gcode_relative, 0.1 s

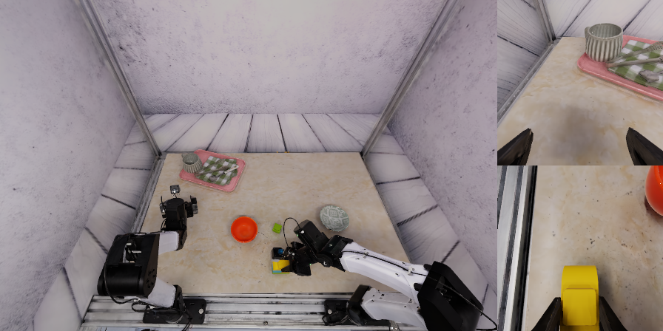R 139 -73 67, -1 57 -82, 100 1 -1, 31. L 386 351 97, 87 26 -42, 25 -96 -8, 88. Camera -95 51 895, 65 1 -76, 1 -100 0

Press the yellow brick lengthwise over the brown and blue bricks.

T1 G91 G1 X-0.5 Y-0.4 Z-1.1 A0.0 B0.0 C0.0 S0.0
